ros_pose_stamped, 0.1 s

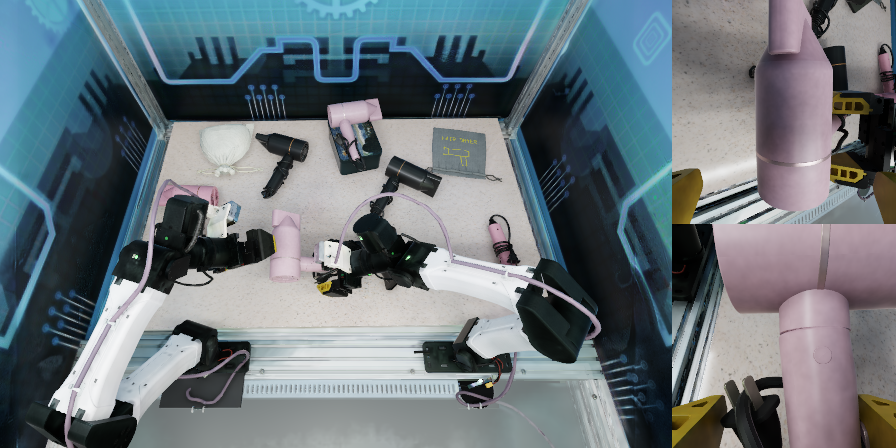R 165 33 139, 6 82 -57, 99 1 13, 65. L 169 166 232, 36 -61 -71, -6 -78 63, 93. Camera -172 -1 943, 50 0 -87, 0 -100 0
right_pose: {position: {x: 0.1650, y: 0.0326, z: 0.1394}, orientation: {x: -0.602, y: -0.649, z: -0.365, w: 0.288}}
right_gripper: {position: 0.0647}
left_pose: {position: {x: 0.1686, y: 0.1657, z: 0.2315}, orientation: {x: 0.925, y: 0.031, z: 0.182, w: 0.333}}
left_gripper: {position: 0.0932}

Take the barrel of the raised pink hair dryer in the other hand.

right_pose: {position: {x: 0.1651, y: 0.0328, z: 0.1397}, orientation: {x: -0.601, y: -0.649, z: -0.365, w: 0.288}}
right_gripper: {position: 0.0241}
left_pose: {position: {x: 0.1707, y: 0.1644, z: 0.2291}, orientation: {x: 0.925, y: 0.032, z: 0.183, w: 0.332}}
